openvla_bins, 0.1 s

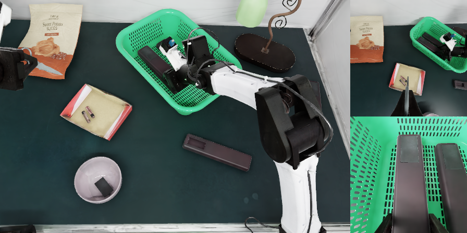R -13 -136 852, -51 -14 85, 74 -58 35, 46. L -288 -107 522, 26 -30 92, 96 14 -22, 4. Camera 728, 5 -47 -88

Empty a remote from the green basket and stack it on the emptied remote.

128 127 125 128 127 127 0 128 128 128 128 128 128 0
